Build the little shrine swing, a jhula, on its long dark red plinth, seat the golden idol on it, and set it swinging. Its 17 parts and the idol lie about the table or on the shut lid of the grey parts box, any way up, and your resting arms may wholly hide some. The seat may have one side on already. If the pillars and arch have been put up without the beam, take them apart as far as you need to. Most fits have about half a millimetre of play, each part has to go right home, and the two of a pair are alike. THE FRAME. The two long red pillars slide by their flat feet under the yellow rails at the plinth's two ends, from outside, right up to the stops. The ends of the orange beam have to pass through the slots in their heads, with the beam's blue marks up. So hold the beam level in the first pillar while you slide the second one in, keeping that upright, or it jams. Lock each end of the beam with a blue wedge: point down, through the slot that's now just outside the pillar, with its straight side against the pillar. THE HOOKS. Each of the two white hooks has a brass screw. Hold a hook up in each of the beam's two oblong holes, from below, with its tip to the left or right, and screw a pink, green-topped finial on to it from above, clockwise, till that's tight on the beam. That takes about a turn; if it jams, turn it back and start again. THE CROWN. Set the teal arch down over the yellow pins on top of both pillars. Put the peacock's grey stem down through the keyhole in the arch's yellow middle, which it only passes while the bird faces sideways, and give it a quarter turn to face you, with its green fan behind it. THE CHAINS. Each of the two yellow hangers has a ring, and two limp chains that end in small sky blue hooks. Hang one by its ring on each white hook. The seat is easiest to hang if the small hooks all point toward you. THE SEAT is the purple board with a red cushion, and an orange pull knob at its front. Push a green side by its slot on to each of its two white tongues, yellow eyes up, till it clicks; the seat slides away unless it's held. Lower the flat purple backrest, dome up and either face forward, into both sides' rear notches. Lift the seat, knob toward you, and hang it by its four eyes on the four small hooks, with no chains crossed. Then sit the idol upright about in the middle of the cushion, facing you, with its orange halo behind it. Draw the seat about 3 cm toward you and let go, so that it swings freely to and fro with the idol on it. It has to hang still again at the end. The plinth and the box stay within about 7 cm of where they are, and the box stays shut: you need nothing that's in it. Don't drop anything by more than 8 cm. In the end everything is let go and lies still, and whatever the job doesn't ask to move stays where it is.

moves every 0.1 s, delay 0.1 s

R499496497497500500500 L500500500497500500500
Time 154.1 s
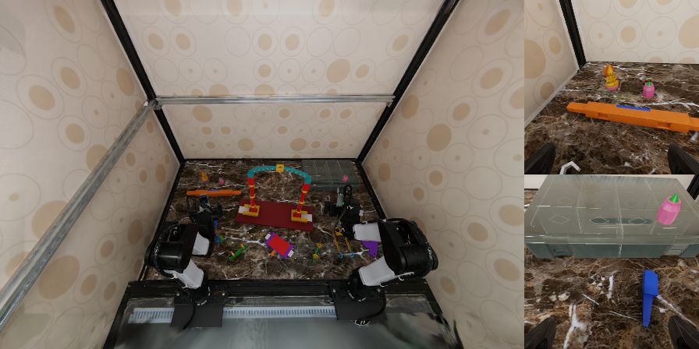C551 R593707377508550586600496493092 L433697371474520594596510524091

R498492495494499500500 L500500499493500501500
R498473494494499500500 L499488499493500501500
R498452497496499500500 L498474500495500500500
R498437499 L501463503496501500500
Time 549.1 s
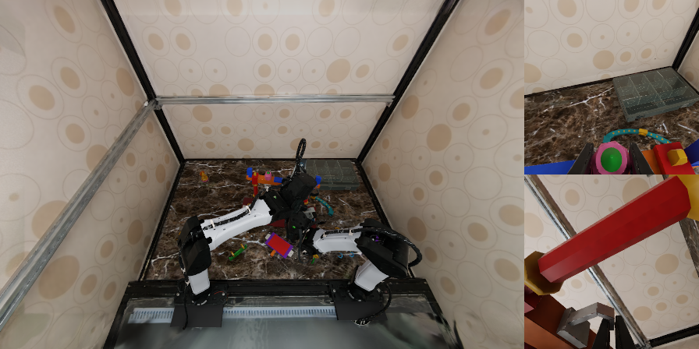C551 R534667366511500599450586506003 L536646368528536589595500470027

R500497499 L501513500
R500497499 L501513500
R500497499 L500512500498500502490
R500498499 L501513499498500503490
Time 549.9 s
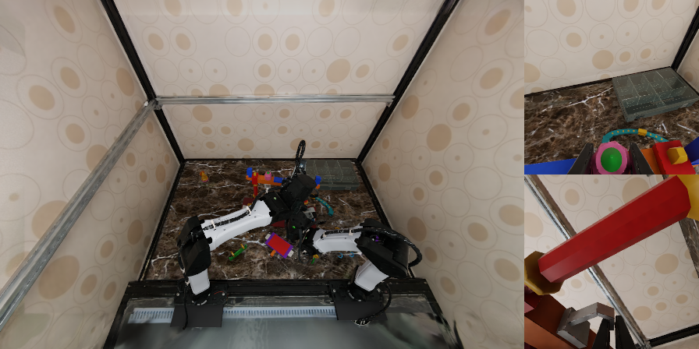C551 R534667366510500599450586506003 L536648368528536589595501470027

R501498500 L500506501
R501497500 L500506501
R501497500 L500506501
R501498500 L501506501
R501497500 L500505501
R501497500 L500500500500500500490
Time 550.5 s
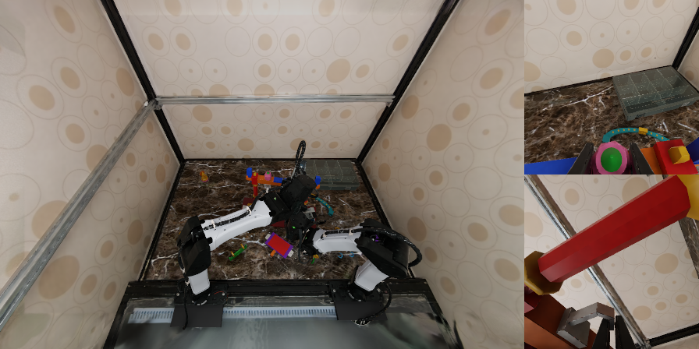C551 R534667366510500599450586506003 L536648368527536589595501470027

R501497500
R501498500
R501498500
R501498500501500502505 L504500499500504499505
L507499498500507499500
R501501500 L510500496500514498500
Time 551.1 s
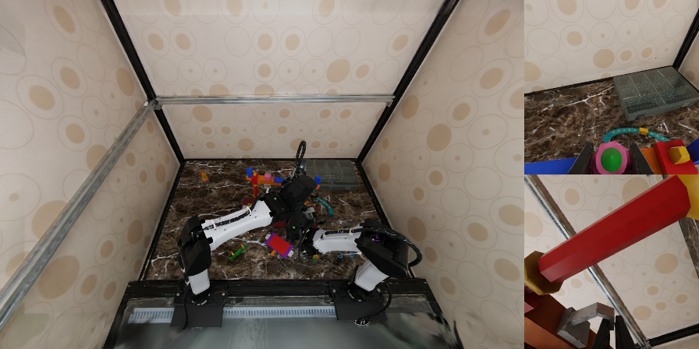C551 R534667366510500599450586506004 L537648368528536589595501470027

R500503500 L513500495501522498500
R500503500 L514502493501530498500
R500504500 L515504491501536499500
R500504500 L514507489501540500500
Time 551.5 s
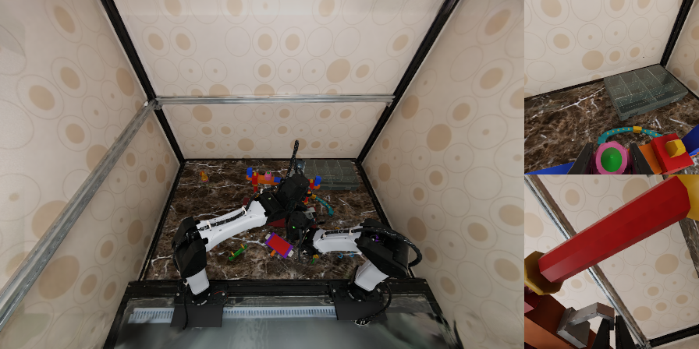C551 R534667366511500599450586506004 L537648368543535583589499454027

R500504500 L514509487501542501500
R499504500 L512511486501542502500
R499504500 L511513484500542503500
R499504499 L508513485500540503500
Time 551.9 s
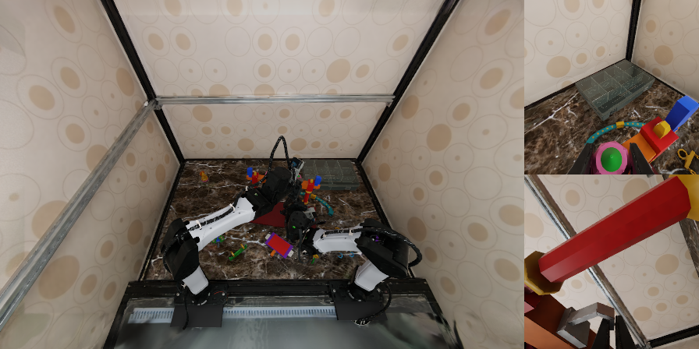C551 R534667366511500599450586506004 L538648368571535561566498425027

R499503499 L506512485500538504500
R499503499 L504508488500533504500
R500503500 L503504492500527504500
R500503500 L502503495500518503500
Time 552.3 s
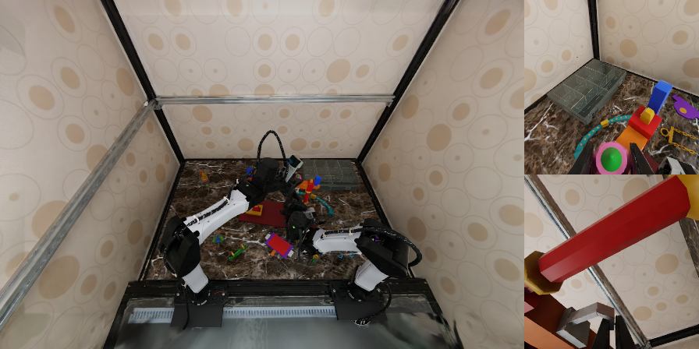C551 R534667366511499599450586506004 L538648367584536540543499410027

R500503500 L501500498501511502500
R500503499 L501500498502507501500
R501503499 L500500499501505500500
R501503499 L500500499501504500500
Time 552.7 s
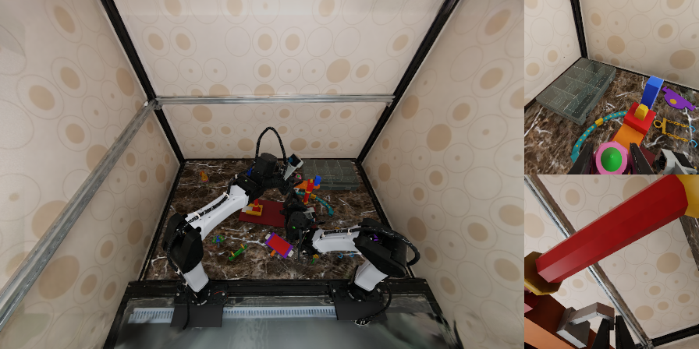C551 R534667366511499599449586507004 L538648367585537536539500408027

R501502499 L500500500501503500500
R501502500 L500500500501503500500
R501502500 L500500500501503500500
R501502500
